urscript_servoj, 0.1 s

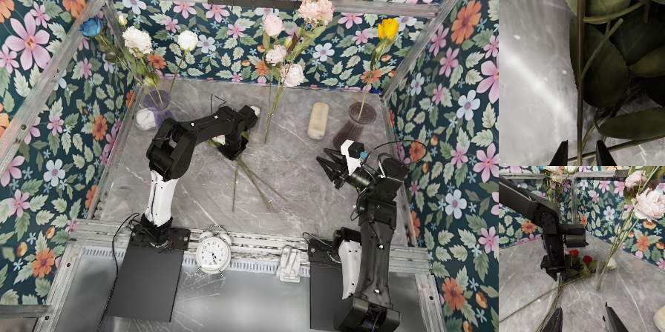R joints -13 32 29 -8 -65 -10, 218 -200 278, 61 78 -11, 79 -62 0, 34. L joints -33 120 89 -58 -2 -89, 332 87 35, 2 2 -100, 81 -58 1, 24. Camera -183 -6 946, 46 3 -89, 8 -100 1
servoj([-0.2200, 0.5647, 0.5009, -0.1425, -1.1354, -0.1802]) # right
rq_move(163) # right
servoj([-0.5766, 2.0924, 1.5546, -1.0179, -0.0268, -1.5474]) # left
rq_move(189) # left

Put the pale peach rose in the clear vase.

servoj([-0.5835, 2.1028, 1.5415, -1.0146, -0.0194, -1.5562]) # left
rq_move(190) # left
